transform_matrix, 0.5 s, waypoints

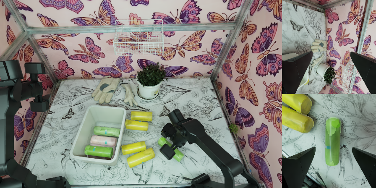R 200 -205 89, 14 14 -98, 70 -72 -1, 80. L 357 340 375, 78 -2 -62, 62 -3 78, 86. Camera -121 -52 883, 63 0 -77, -2 -100 -1
right matrix: 0.702 0.698 0.139 0.200 0.683 -0.716 0.144 -0.205 0.200 -0.006 -0.980 0.089; gripper: 0.080
left matrix: 0.031 0.620 0.784 0.357 0.999 -0.029 -0.016 0.340 0.012 0.784 -0.621 0.375; gripper: 0.086

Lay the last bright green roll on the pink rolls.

right matrix: 0.698 0.700 0.148 0.198 0.689 -0.714 0.126 -0.207 0.194 0.014 -0.981 0.081; gripper: 0.075
left matrix: 0.031 0.623 0.782 0.356 0.999 -0.030 -0.016 0.340 0.014 0.782 -0.623 0.374
